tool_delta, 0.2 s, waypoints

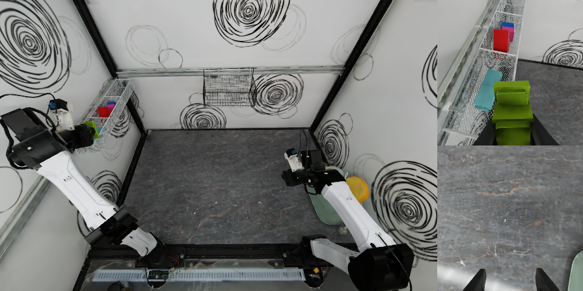R 310 713 417, -14 83 54, 96 -1 27, 50. L -455 441 430, -10 53 84, 98 -8 17, 30. Camera 885, -1 77 64, 100 1 0

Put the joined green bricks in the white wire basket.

R500500500500500500501 L524475512500508510470
